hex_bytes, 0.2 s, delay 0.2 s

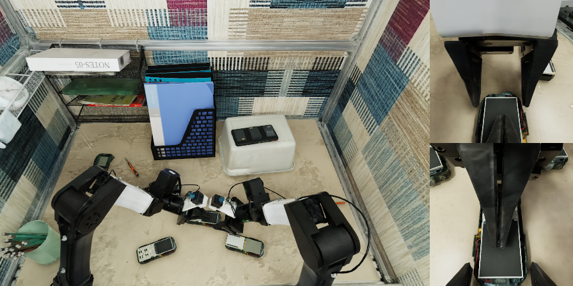R 21 858 374, -76 64 12, 17 2 99, 61. L -19 848 379, 90 41 -16, -17 -1 -99, 0. Camera 879, 1 77 64, 100 -1 0

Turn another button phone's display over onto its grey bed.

84E7F87747FF7FD80A1A885C80C75C8057EE7FCFFF
